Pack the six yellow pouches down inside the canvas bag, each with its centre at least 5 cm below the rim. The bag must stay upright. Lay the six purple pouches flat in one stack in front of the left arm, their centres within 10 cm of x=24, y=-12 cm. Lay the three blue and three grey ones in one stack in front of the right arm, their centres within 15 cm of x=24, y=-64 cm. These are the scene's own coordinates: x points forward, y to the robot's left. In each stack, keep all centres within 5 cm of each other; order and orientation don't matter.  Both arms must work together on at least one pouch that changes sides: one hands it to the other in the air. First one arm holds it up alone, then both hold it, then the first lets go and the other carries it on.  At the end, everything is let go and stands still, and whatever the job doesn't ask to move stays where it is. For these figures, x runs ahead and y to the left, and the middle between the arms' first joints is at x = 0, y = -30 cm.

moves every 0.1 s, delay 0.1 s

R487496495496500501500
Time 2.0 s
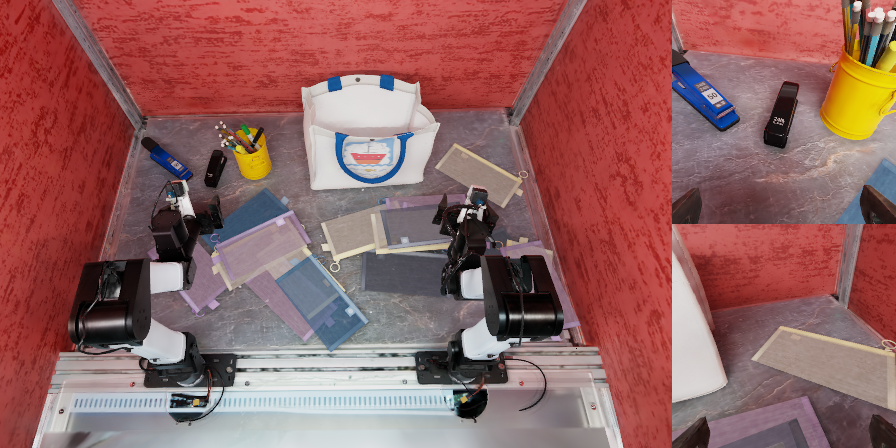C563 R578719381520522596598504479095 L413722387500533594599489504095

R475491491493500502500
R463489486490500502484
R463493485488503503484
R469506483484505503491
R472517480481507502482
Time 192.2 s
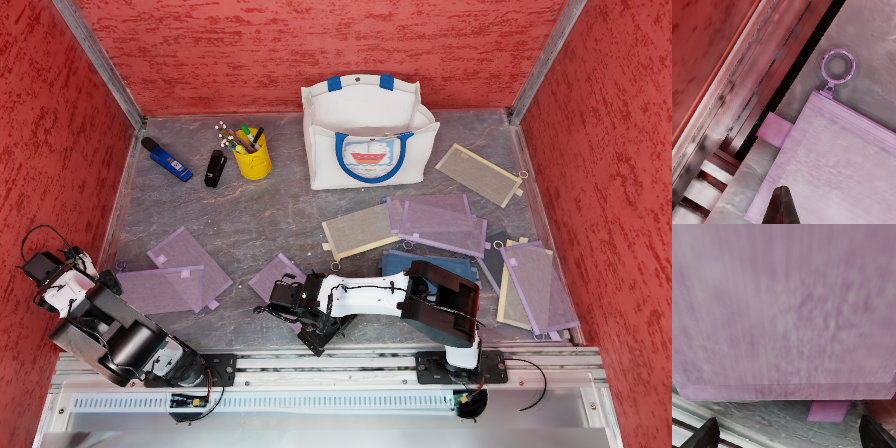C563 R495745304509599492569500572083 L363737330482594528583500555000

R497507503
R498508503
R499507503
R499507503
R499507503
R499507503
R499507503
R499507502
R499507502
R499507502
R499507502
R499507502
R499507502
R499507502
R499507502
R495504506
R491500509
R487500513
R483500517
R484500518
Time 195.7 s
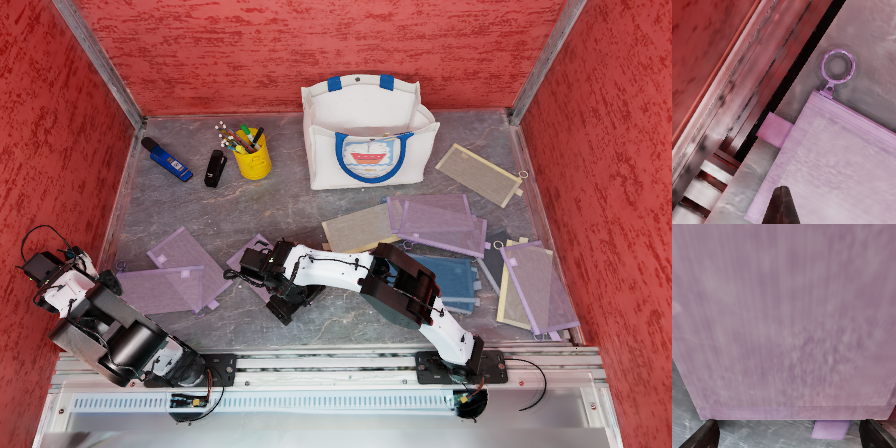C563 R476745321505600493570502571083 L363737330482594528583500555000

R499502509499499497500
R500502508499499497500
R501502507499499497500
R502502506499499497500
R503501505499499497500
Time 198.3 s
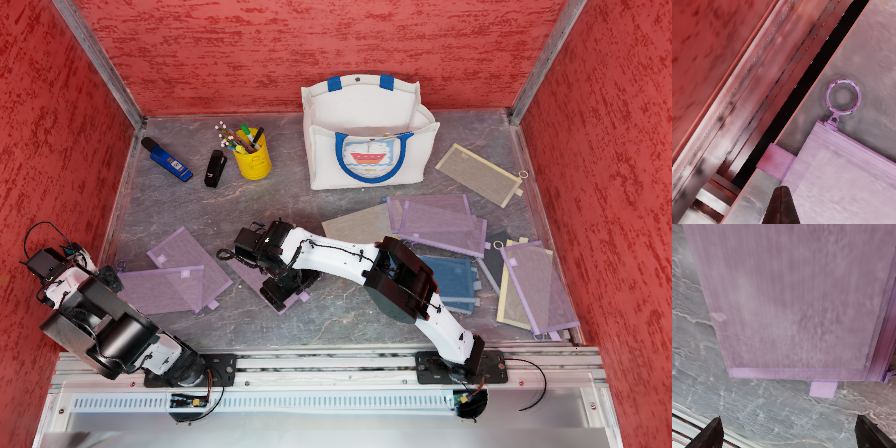C563 R470733326495599485573514567075 L360740334479593531582500557000

R447484505488511525489 L508524489497498498500
R446489504487511525492 L505517492497499498500
R444491505487511525488 L501510496
R443489507487511526492 L501508496
R440487509487511528489 L502508495
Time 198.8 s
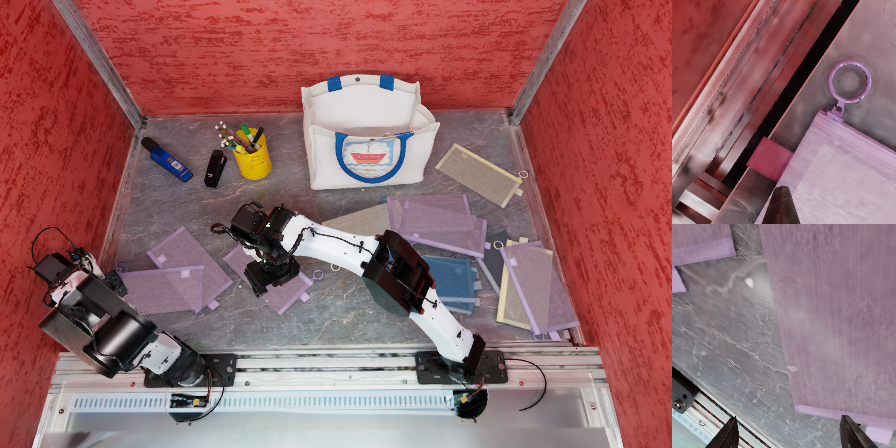C563 R454732329470592475575539553056 L361744333480593530582499557000

R440486510488511528492 L502508495
R440487510488511529489 L502508495
R439488510488511529492 L503508495
R440490510488511529494 L504507495498499498500
R445495509488510528500 L505507494498499498500
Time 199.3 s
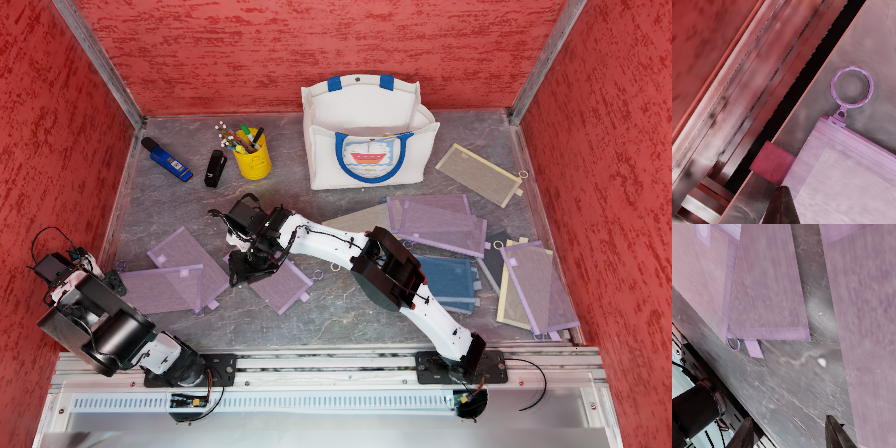C563 R436732333442576471568565535041 L360744333479593531582500557000

R459495506490507522500 L506507494498499497500
R464496506492506520500 L506507494498499497500
R467493506493505520500 L507507494498499497500
R470494505494505520500 L507507494498499497500
R474496504494504518500 L507507494497499497500
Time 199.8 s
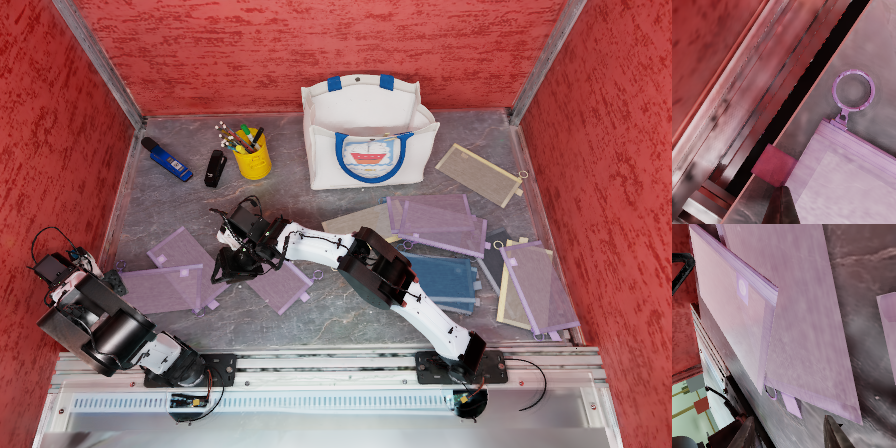C563 R425736336427562471558579522040 L360744333478592531582500557000

R480493502496502514500 L508506494497499496500
R482489499498501511500 L508506494497499496500
R484487496499499509500 L508506494497500496500
R484489493500498508500 L508506494497500496500
R485491492500498507500 L508506494497500496500
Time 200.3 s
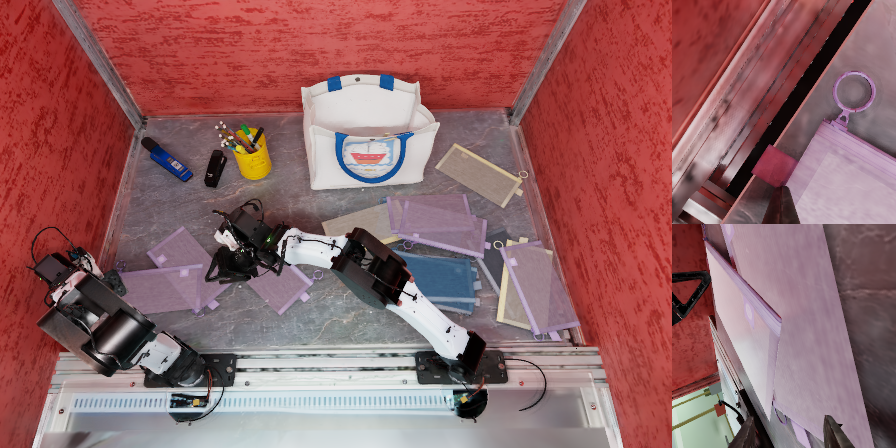C563 R422738337423556471554583516040 L360744333478592531582500557000

R484490493500498507500 L508506494497500496500
R483491493500498507500 L508506494497500496500
R483492492501498506500 L508506494497500496500
R486492492501498506500 L508507494497500496500
R488492492501498505500 L508506494497500496500
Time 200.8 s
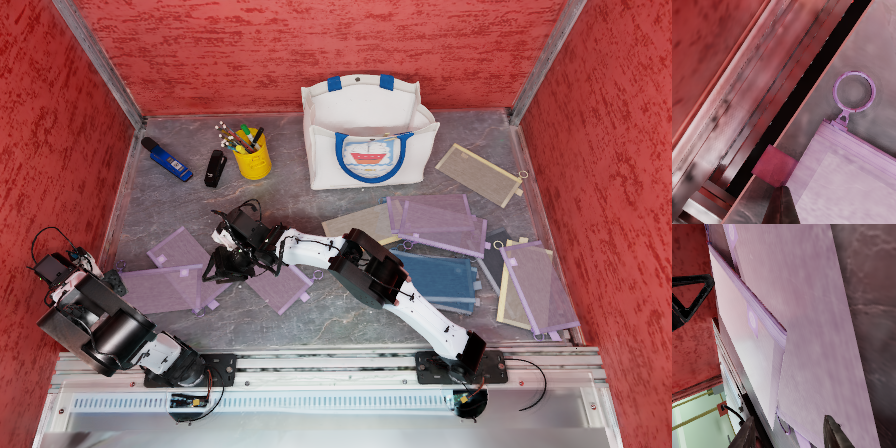C563 R420738337422555471553583516040 L360744333478592531582500557000

R490492493501499505500 L508506494497500496500
R490492493500499505500 L508506494497500496500
R490492493501499505500 L508506494497500496500
R491492494501499505500 L508506494497500496500
R494492497501499504500 L508506494497500496500
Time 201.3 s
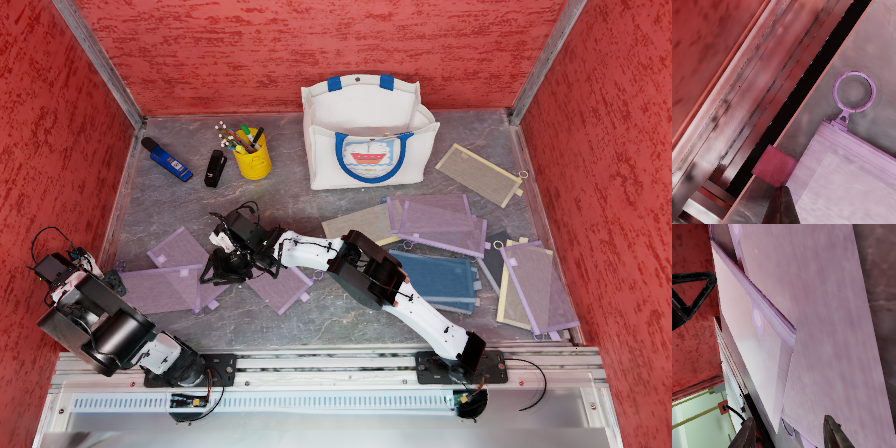C563 R418738335421553471551585517040 L360744333478592531582500557000

R497494500 L508506494497500496500
R500497502 L508506494497500496500
R501498502 L508506494497500496500
L508506494497500496500
L508506494497500496500
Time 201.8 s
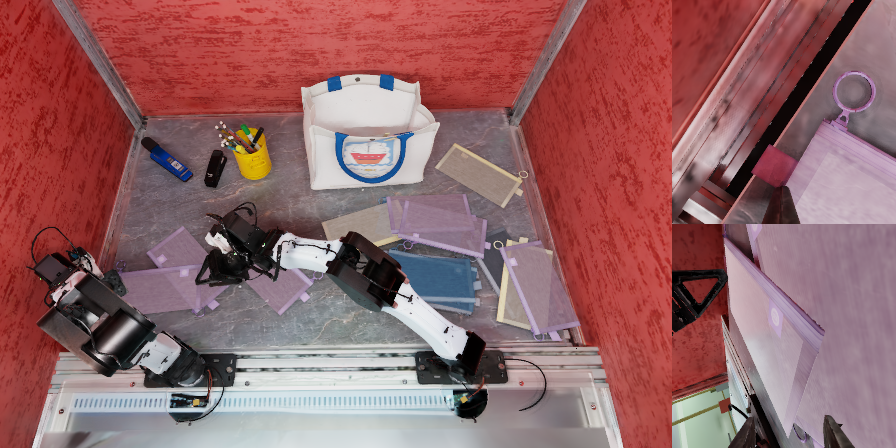C563 R416737335420552471549586518040 L360744333478592531582500557000

L508506494497500496500
R499507499 L508506494497500496500
R496514499499501500500 L508506494497500496500
R494514498 L508506494497500496500
R493512499 L508506494497500496500
R491506498 L508506494497500496500
R489506496 L508506494497500496500
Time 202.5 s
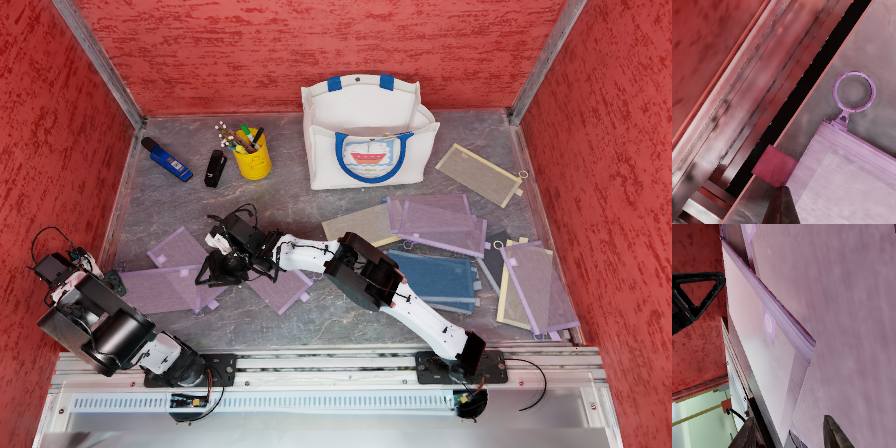C563 R415738335418550471547587517040 L360744333478592531582500557000

R487506494 L508506494497500496500
R487505493 L508506494497500496500
R484505492 L508506494497500496500
R482505493500501497500 L508506494497500496500
R486504495500501497500 L508506494497500496500
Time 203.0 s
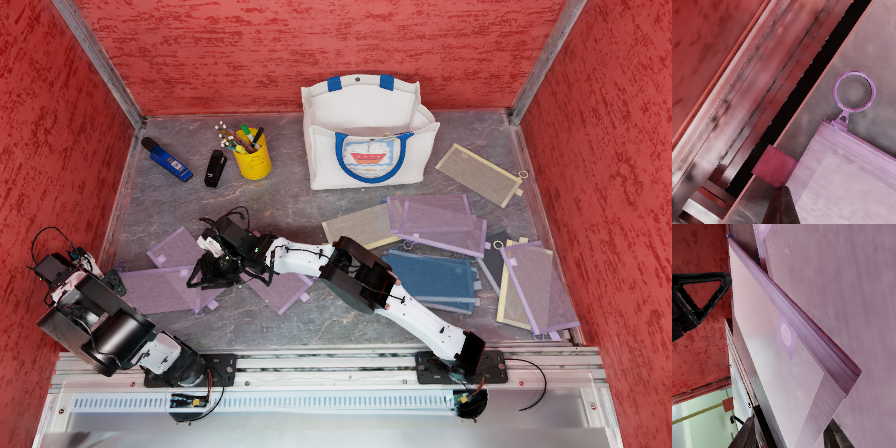C563 R409738333418549470546587517040 L360744333478592531582500557000

R493503496500502496500 L508506494497500496500
R500506501500502496477 L508507494497500496500
R503509504500502497477 L508506494497500496500
R504509504500502498471 L507506494497500497500
R504509504501502499482 L508506494497500496500
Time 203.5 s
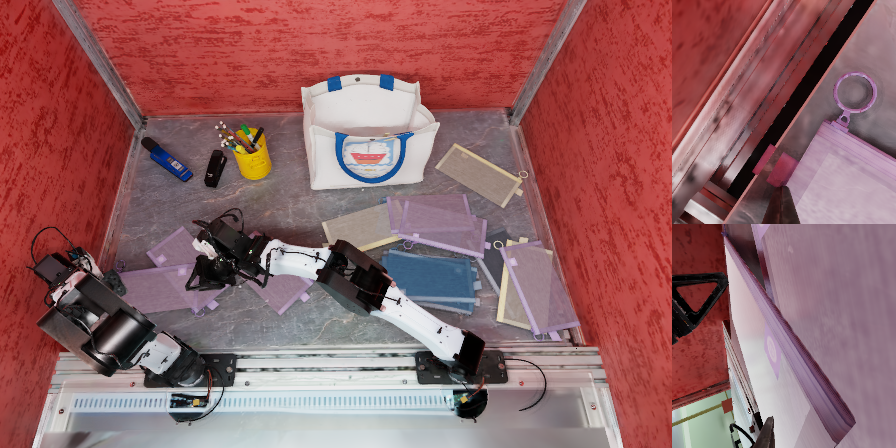C563 R408738333418549470547587515014 L359744333477592532582501557000

R505511503502501498487 L508499494497500496500
R508519499503501494491 L510493494497500495500
R509512498503501493492 L510480494497500495500
R509505497502502493493 L509467493497500496500
R505489493500502495494 L504456496499501497500
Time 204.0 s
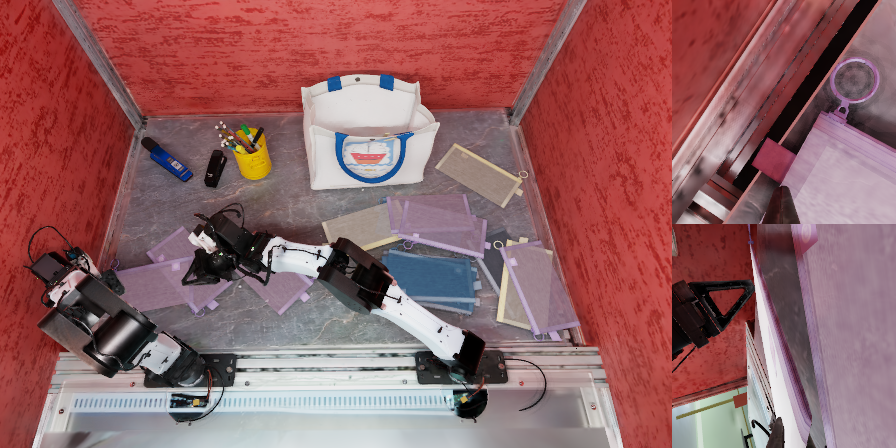C563 R406732334414541469538591516005 L362742331481595527581500558000

R502477490498502497495 L494447501
R502478491497502496500 L489455506504501504500
R503481493496502495500 L492468507504502504500
R503480495497502496500 L496479507504502504500
R502477496498502497500 L494481508505502505500
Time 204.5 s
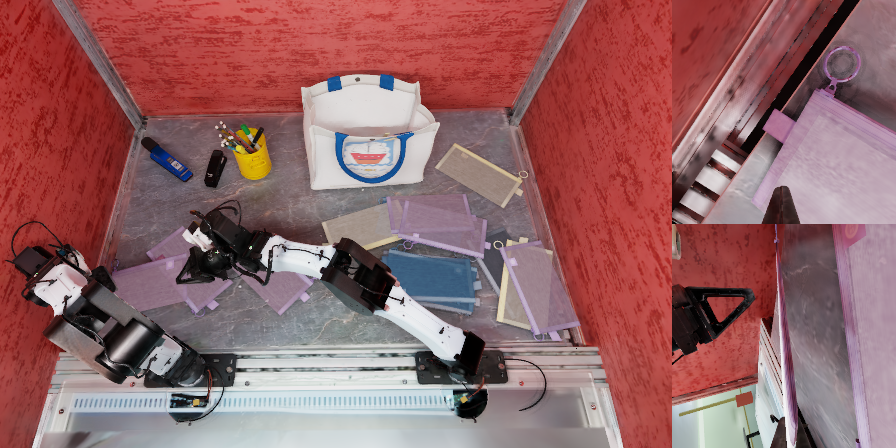C563 R405727333414540469537592515003 L362734329485596523581498559000

R502475496 L491479511506502506500
R501473496499501499498 L489479511506502507500
R500472496 L490480511506502507500
R500470496500501501498 L492485509505502505500
R500468496 L496493506503501503500
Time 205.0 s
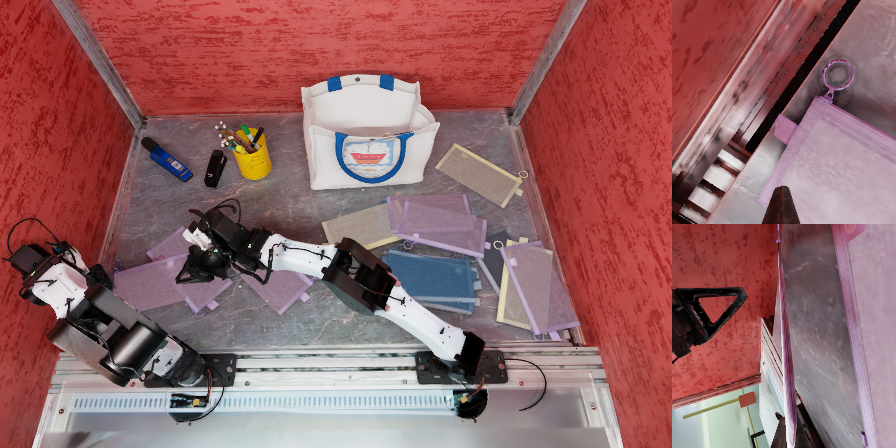C563 R405725332414541469539591512002 L360729330481595526581500558000

R500468496 L498498504
R499469496 L498500503
R499470497501501503498 L498500502
R499470497501501503498
R499471497502501503498
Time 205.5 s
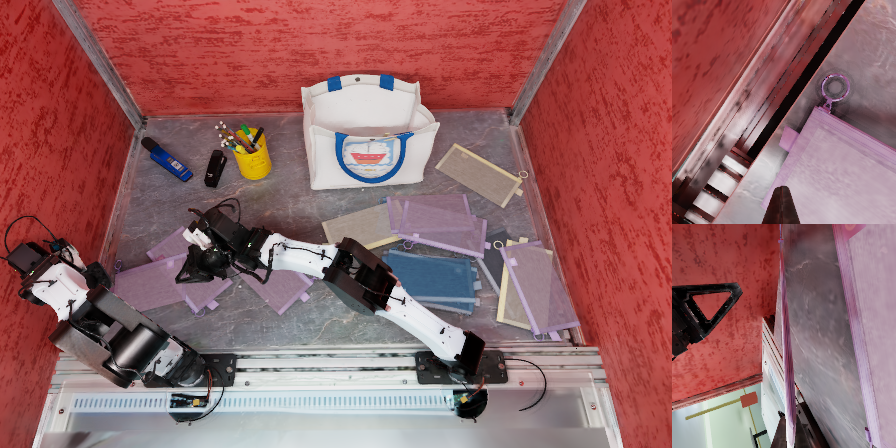C563 R405725332415541468540591511002 L360728331480594528582500558000

R499471497502500503498
R499473498502500504498
R499479499502500503498
R499490501
R499500502
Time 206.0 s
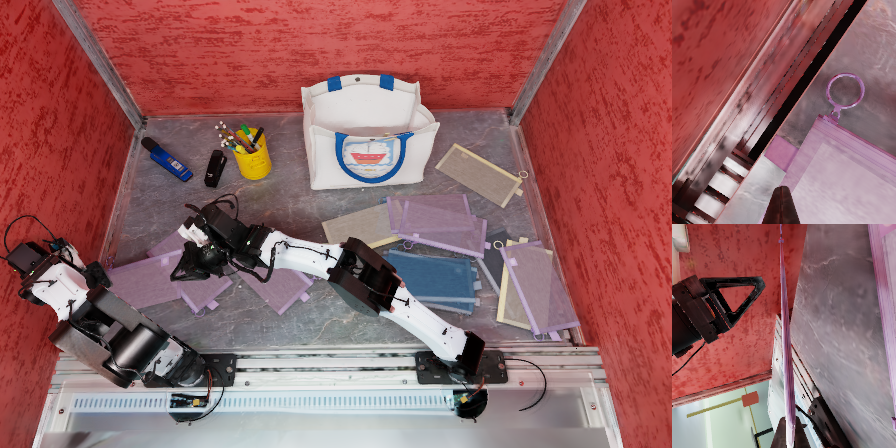C563 R405716331413539469537592513002 L359728331480594528582500558000

R499505501
R499505501
R499505501
R499505501
R500506501
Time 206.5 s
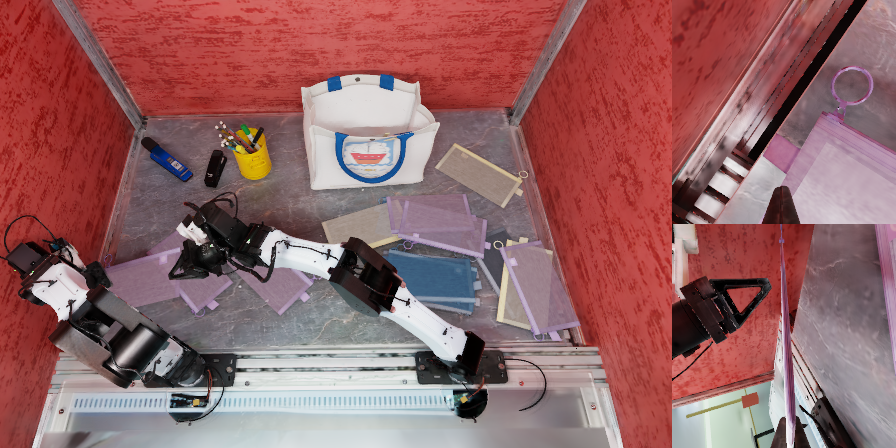C563 R405715331413538469536592513002 L359728331480594528582500558000

R500508500
R500508500
R500508500
R500508500
R512505500500505499498 L504496504499505500500
R524503500500510499498 L507492508497511500500
R537498499499515499498 L511490514496516500500
R539475500501519504498 L513489516494519500500
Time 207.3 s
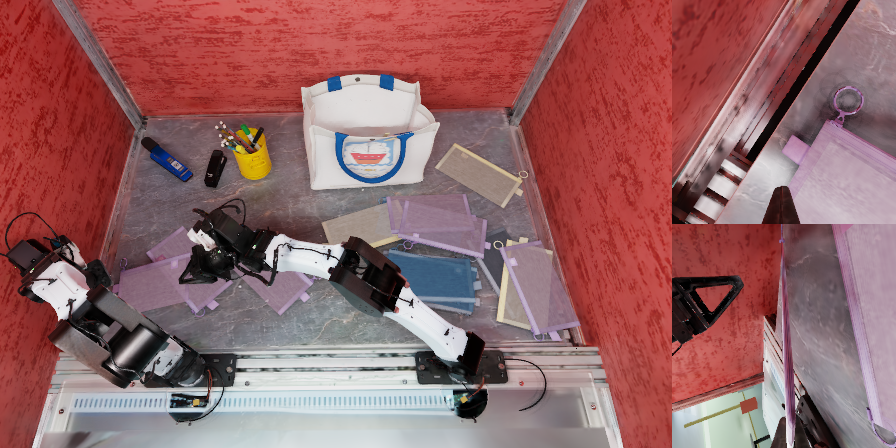C563 R412724330414543473543590509002 L360726334481594529585501552000

R532466503502518506498 L514493512494518499500
R532469504503519507498 L516496510493518499500
R533472505503520508498 L516498510492519499500
R532477504502519507498 L516499509492517500500
R533476504502519507498 L515500510492518500500
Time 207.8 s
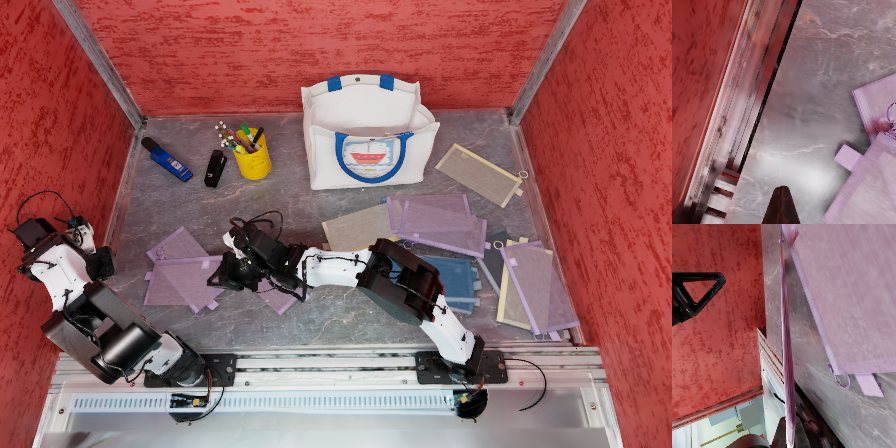C563 R428721329411546493546589500002 L365724341487595528595504531000

R534474505503520508498 L515501510492518500500
R533476505503519507498 L513501509493517500500
R535478505502520507498 L513501511493518501500
R537479506502521507498 L514502511493519501500
R536484505502519506498 L512502510493518501500
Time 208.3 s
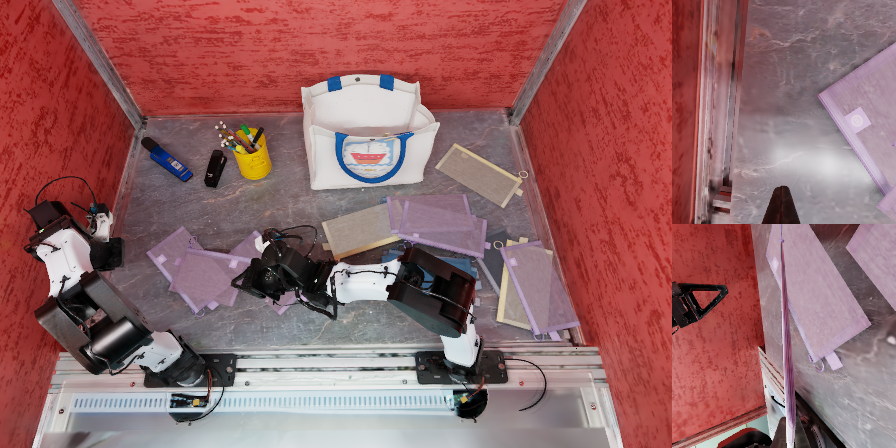C563 R442719328412545513545589493002 L370724347492597524599506510000

R538485505502520506498 L513504510493518501500
R539486505502521507498 L513504510492519501500
R537489505501519506498 L512504509493517500500
R537491505501520506498 L513506511492519501500
R536493506501520506498 L515507512491522501500
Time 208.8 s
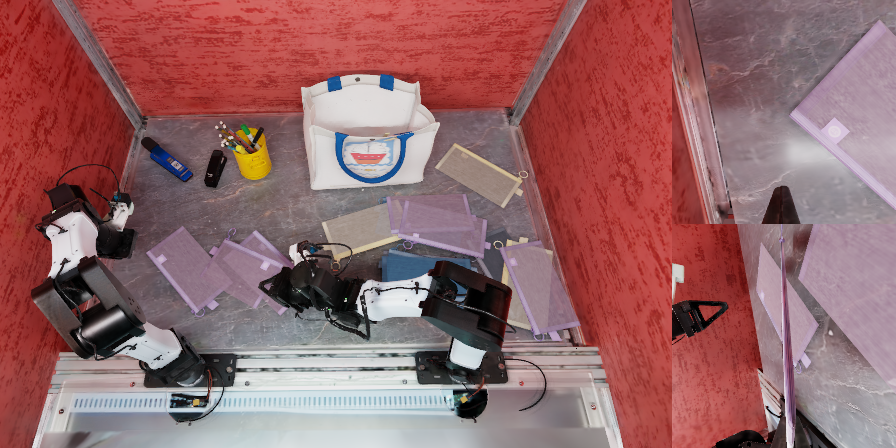C563 R457720328416545531542589485002 L374726354495598520599507488000

R533496505501518506498 L518510515490525501500
R527497506501515505498 L518511516490526501500
R516499507501511506498 L516513514490526501500
R509503506501508506498 L516513512490526501500
R505505504501505505498 L515515511490527501500
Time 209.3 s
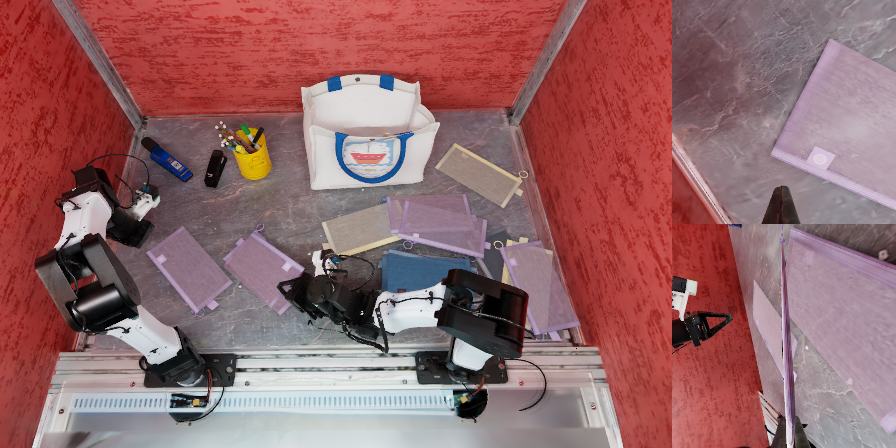C563 R465722328421543544538590480002 L381730363499599512591506458000

R504508502501504504498 L515517511490527501500
R507518499500503502514 L512518507491525501500
R510524498500502502513 L510516504492522501500
R512529497499502500510 L507513501493518501500
R511522497 L505510501494515501500
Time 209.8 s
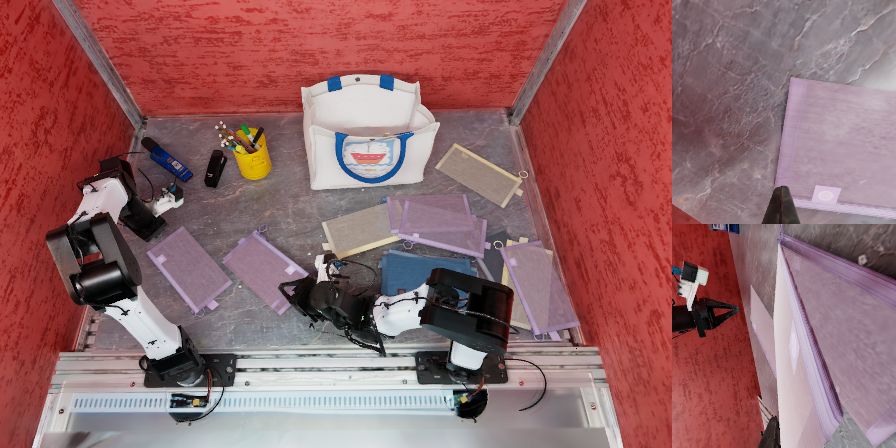C563 R467731328422544545539590480014 L385737368500600504575503434000

R507512499500502503508 L503506499495510500500
R505507499500502504508 L502503496496507500500
R506508500500502502505 L501501495497504500500
R507509499 L501501494497503500500
R507509499 L501501494497502500500
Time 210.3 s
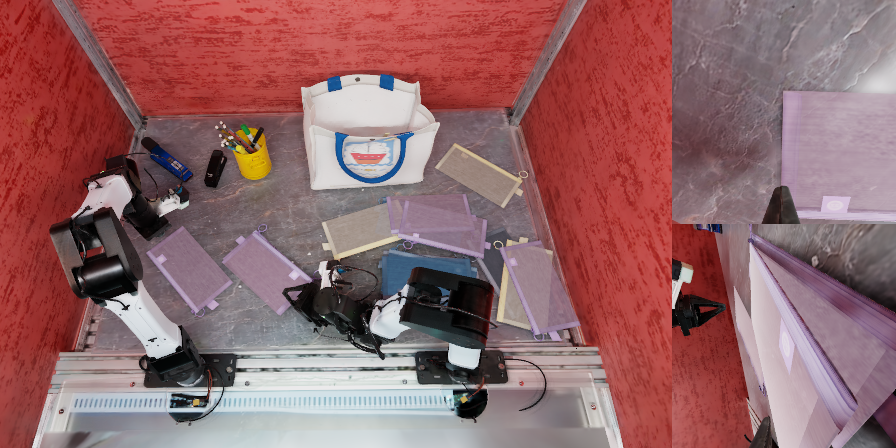C563 R468735327422544545539590480022 L385738369499600503570503429000

R506510499 L502501494497502500500
R506510500 L502501494497502500500
R506508500 L502501495497501499500
R506505500 L502501496
R506503500 L502501498
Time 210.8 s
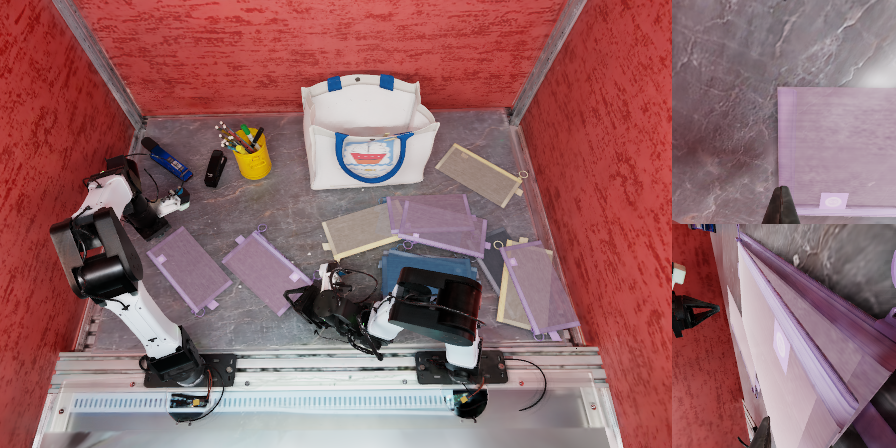C563 R468738327422544545539590480022 L386738368499600501569501428000

R506502500 L501501499
R507502500
R507502500
R507503500
R506502500
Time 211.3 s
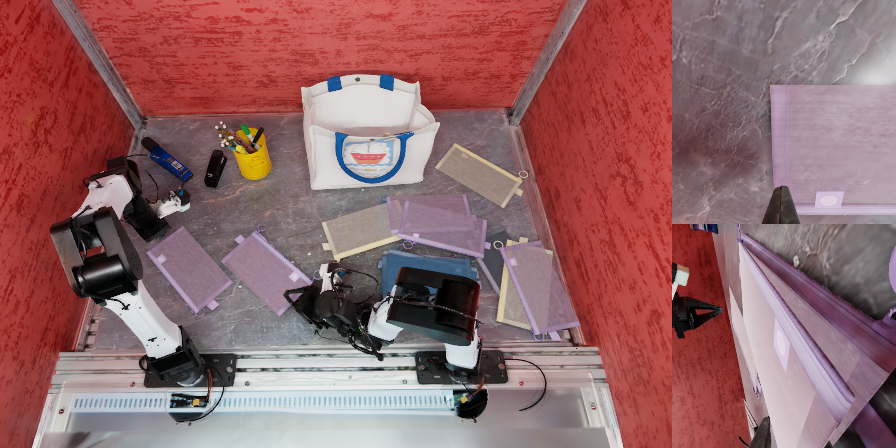C563 R469739327422543545538590479022 L386738367500600500569500428000

R503500500
hold
hold
hold
hold
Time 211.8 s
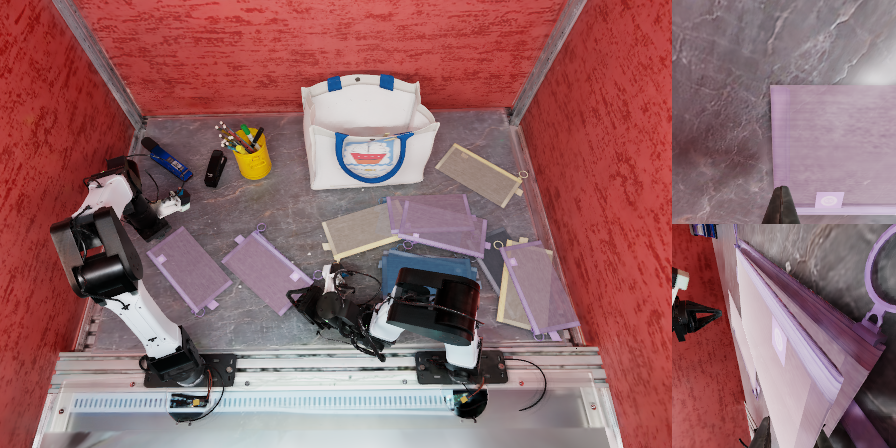C563 R469739327422543546537590479022 L386738367500600500569500428000

hold
R501499501495500493509 L501506502
R502499502491501486509 L501513504500501500500
R507496497488500481508 L501515504
R514498490487499478500 L501514503
R529501481489499481500 L500509501
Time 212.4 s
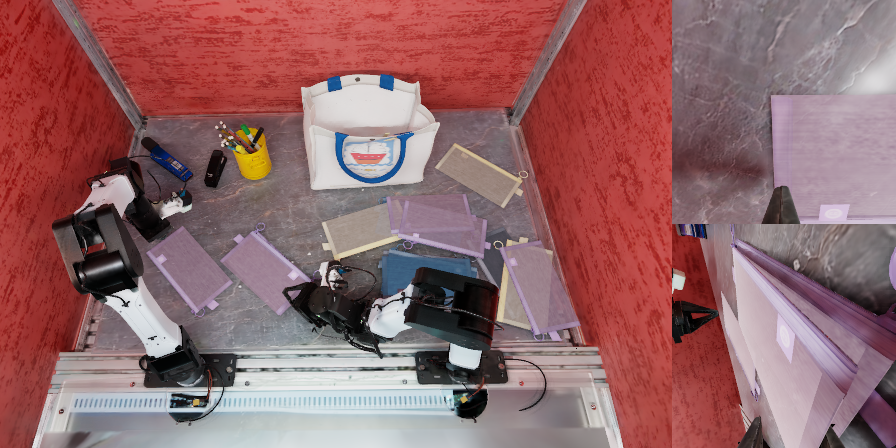C563 R469734327427553543545585473033 L386741369500600499569500427000

R540501477491499484500 L500506499
R534503481494499489500 L501506497
R510497487496500493500 L501506496
R486493493498500496500 L502506496
R483493497498500497500 L501504497
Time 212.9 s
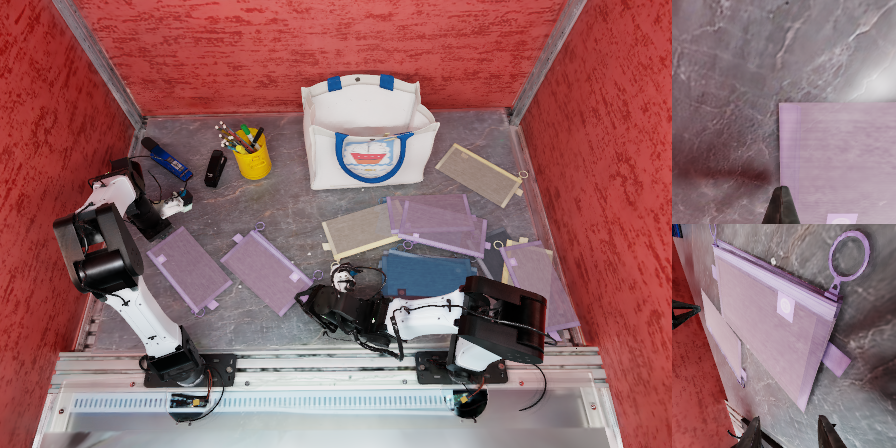C563 R475732321432562539554578469033 L386742369499600500569500427000

R473490501500501500500 L501505498
R470494504 L501508498
R461495503501502500500 L501511497
R469494503 L501508499
R468495504501502501505 L500506499
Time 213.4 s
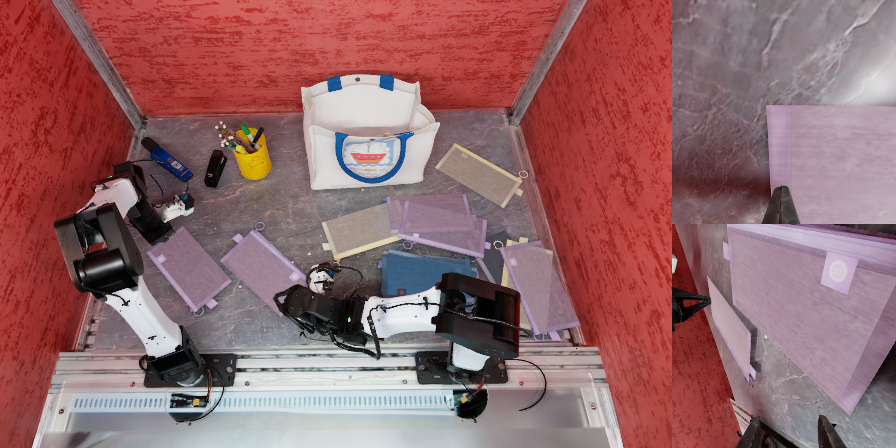C563 R462729321431560540552580469033 L386744368499600500569500427000

R466497505502502501505 L501506498
R457499506502502502500 L501506498
R467499504 L501506498
R466499505502502502500 L501506498
R463499506502502503500 L501506498
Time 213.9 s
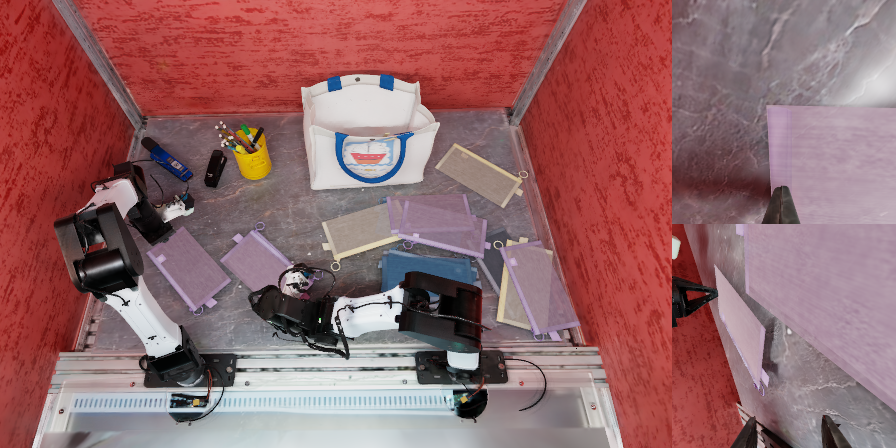C563 R449730322431559541551581470038 L386744368499600500569500427000

R454501506502502504500 L501505498
R465501505502501503500 L501505498
R470506505502501503500 L501505498
R473507505502501503500 L501505498
R471509505502501503500 L501505498
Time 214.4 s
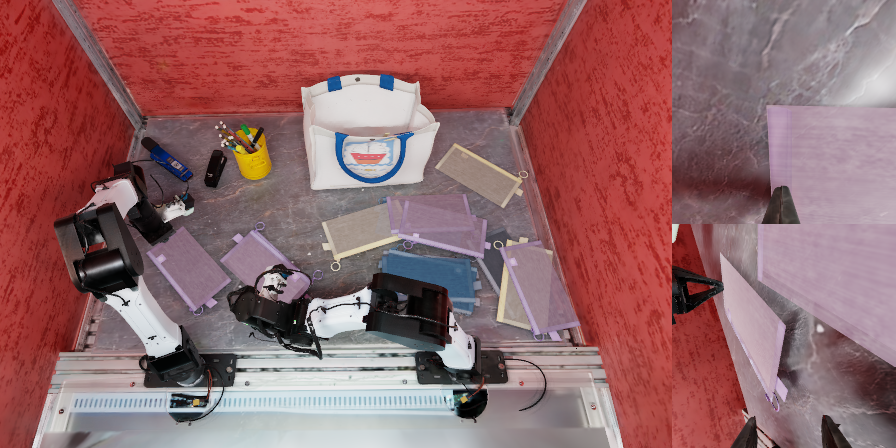C563 R435734324429556543548583471038 L386744368499600500569500427000

R474509503502501503500 L501505498
R478505503502501503500 L501505498
R482502503501501503500 L501506498
R485500506501501503500 L501505498
R488499508 L501505498
